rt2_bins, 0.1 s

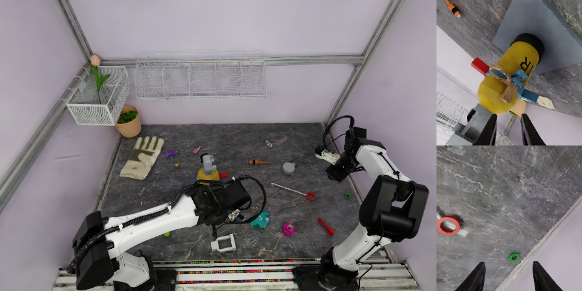R 356 -426 118, 21 -11 -97, 62 -75 22, 54. L 239 81 202, 71 7 -70, -58 63 -51, 25. Camera -110 67 878, 63 -2 -77, -2 -100 0

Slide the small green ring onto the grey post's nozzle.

0 126 116 120 122 147 133 105 129 132 129 106 138 141 187
